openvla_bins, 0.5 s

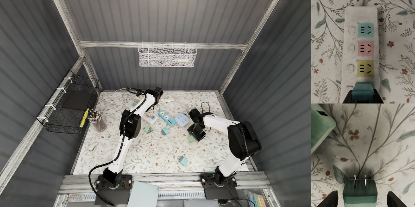R 276 239 911, 0 65 76, 60 61 -51, 63. L -95 26 989, -47 24 85, 61 -61 51, 25. Camera 887, 1 -63 -78

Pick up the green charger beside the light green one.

128 133 134 128 128 128 172 128 128 128 128 128 128 0
